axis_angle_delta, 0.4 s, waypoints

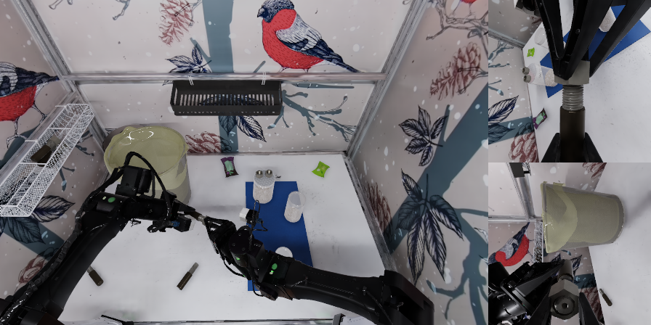R 255 63 257, 73 65 -21, -14 -16 -98, 26. L 294 126 247, 27 -71 -65, -72 30 -62, 21. Camera -83 -33 894, 67 0 -75, 0 -100 0

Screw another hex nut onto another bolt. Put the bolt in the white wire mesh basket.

right position: 0.0 0.1 0.5; rotation: 0.68 -0.68 0.29 1.1; gripper: 0.0
left position: 0.2 0.1 0.2; rotation: 0.07 -0.57 0.82 0.8; gripper: 0.0
